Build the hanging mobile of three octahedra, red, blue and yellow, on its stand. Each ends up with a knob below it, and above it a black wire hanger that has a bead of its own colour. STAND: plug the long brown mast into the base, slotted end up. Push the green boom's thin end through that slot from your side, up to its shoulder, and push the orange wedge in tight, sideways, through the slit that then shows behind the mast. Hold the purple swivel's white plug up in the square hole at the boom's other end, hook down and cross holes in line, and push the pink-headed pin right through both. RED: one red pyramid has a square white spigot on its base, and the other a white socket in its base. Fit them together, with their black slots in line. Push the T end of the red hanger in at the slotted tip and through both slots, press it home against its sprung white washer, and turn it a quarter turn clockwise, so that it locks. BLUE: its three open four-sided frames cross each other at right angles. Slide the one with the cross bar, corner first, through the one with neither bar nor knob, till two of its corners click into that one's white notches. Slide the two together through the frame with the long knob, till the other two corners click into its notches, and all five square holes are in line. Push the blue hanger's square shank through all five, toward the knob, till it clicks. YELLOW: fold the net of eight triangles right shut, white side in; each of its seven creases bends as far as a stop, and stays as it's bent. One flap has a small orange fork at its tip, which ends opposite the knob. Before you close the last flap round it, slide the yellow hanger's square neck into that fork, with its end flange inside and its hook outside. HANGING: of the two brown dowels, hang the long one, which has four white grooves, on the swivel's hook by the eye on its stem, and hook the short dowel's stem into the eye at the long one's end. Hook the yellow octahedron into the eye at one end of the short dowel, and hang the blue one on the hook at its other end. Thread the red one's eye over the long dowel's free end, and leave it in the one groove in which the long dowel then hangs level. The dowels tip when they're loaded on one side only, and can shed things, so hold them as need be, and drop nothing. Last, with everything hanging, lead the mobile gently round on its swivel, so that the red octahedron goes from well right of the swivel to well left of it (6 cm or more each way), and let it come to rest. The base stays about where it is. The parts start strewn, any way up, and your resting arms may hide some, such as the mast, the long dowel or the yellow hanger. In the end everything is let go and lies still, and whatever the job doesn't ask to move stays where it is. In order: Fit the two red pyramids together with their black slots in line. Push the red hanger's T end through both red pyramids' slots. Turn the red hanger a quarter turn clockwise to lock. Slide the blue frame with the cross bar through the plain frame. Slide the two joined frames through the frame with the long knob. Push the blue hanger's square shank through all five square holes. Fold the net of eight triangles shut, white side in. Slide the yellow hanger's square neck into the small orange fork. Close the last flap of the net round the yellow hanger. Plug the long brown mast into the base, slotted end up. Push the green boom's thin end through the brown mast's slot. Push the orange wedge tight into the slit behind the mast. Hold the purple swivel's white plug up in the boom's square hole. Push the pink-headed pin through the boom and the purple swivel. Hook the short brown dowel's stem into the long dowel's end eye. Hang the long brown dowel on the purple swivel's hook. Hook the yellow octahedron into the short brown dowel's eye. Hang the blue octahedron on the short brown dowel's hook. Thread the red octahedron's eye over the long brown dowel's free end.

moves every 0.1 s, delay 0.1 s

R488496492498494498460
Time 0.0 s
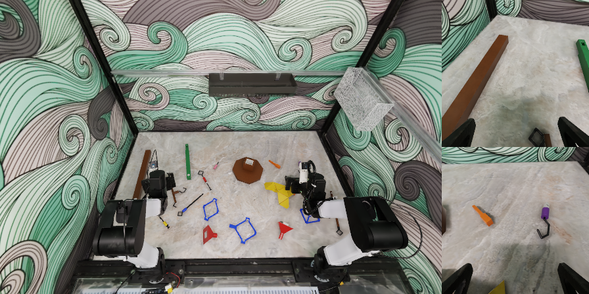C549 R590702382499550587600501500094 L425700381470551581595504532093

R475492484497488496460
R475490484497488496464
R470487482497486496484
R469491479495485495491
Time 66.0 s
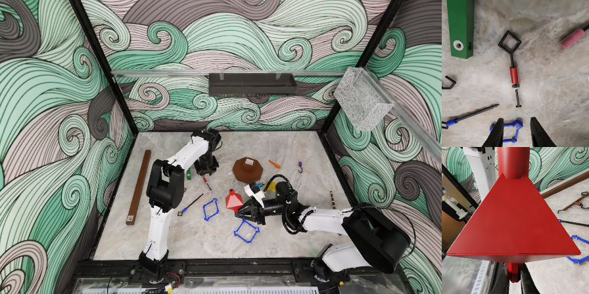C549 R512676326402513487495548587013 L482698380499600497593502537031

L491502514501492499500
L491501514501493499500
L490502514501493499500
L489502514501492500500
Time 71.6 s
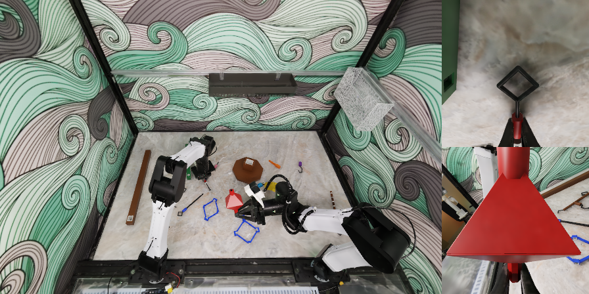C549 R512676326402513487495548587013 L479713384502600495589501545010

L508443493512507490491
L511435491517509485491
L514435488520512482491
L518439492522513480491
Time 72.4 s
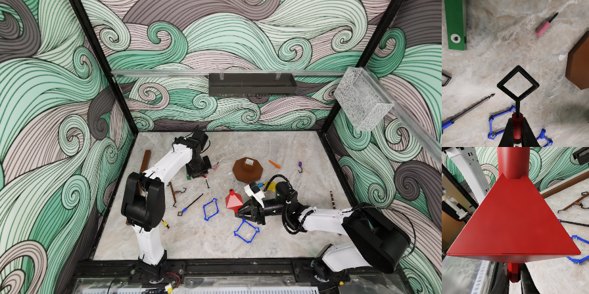C549 R512676326402513487495548587013 L482687374524596515593473526010

L522439496525515478491
L521438496525515478491
L520437496525515478491
L520437494526515478491
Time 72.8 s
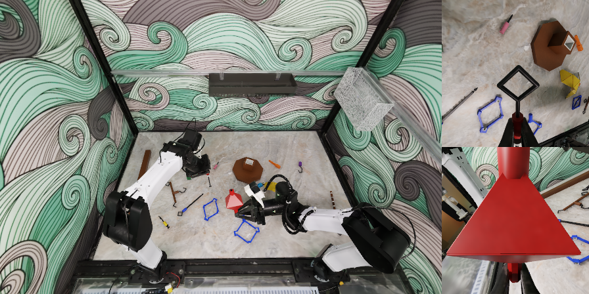C549 R512676326402513487495548587013 L486674370542587527589455508010

L520437493526515478491
L521437492527516477491
L521444493527516477491
L520450492528516477491
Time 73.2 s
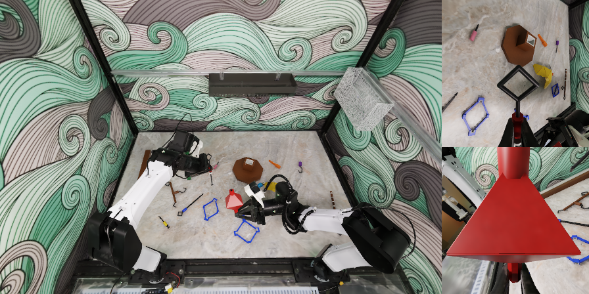C549 R512676326402513487495548587013 L490662366559573534580440489010

L520455491528516477491
L520454491530517477491
L520451491531517476491
L520448490532517476491
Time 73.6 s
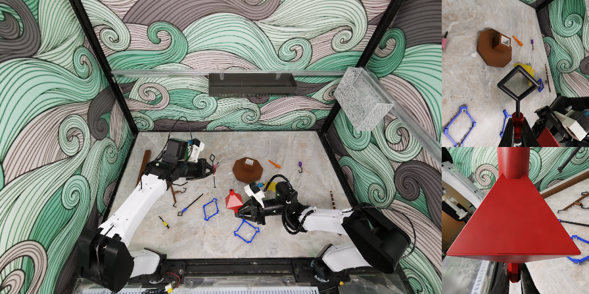C549 R512676326402513487495548587013 L493658361574556536566431471010

L519447489533517476491
L518445487533517476491
L518445485533517476491
L517445482533517476491
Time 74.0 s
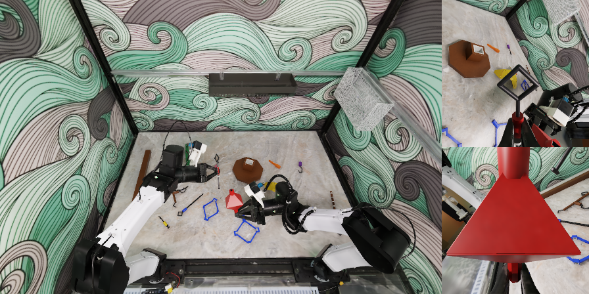C549 R512676326402513487495548587013 L498654358587536534549428451010

L516445480533517476491
L515444478533517476491
L514443476534517476491
L514444474534518476491
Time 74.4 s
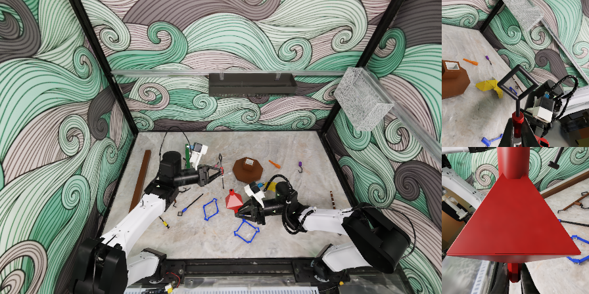C549 R512676326402513487495548587013 L502649355595514528529431434010

L511450475531516479491
L508455476528514482491
L503460478523510486491
L501465481519507490491
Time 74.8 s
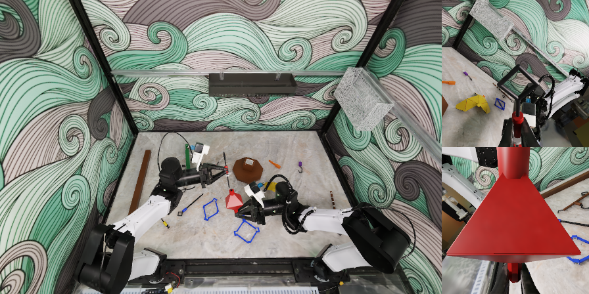C549 R512676326402513487495548587013 L505642352598494517510440421010

L499472484515504493491
L499478487512503495491
L499481488511503496491
L499482488510503496491
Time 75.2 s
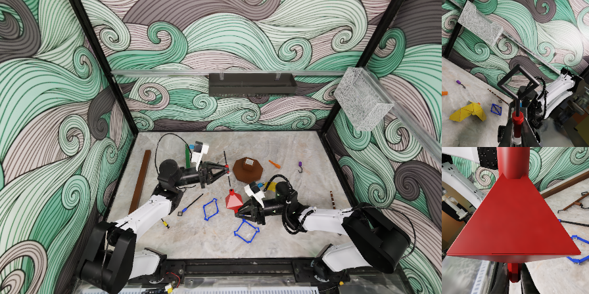C549 R512676326402513487495548587013 L506639350598489514505445417010

L499484489509502496491
L499487492507501497491
L499490494505500498491
L499493497504500499491
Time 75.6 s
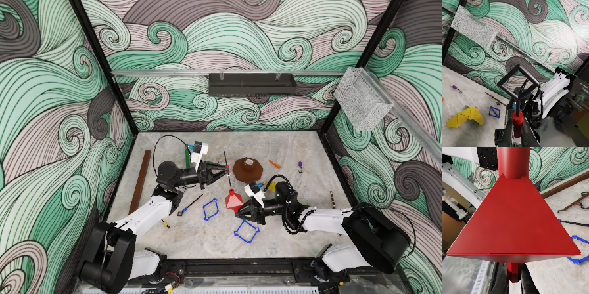C549 R512676326402513487495548587013 L506636348598486511502450414010

L500497499
hold
L500501502
L500501502
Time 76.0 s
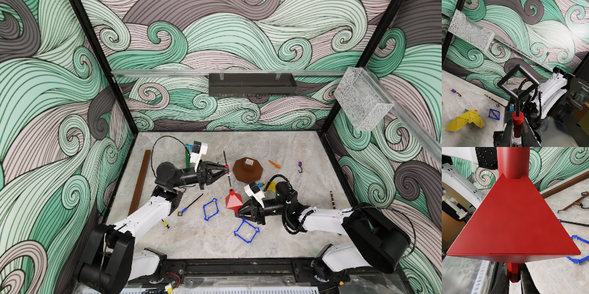C549 R512676326402513487495548587013 L505634347598484510501452412010

L500501502
L500501502
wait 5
L500505501499499499491
L500508500
L500510500
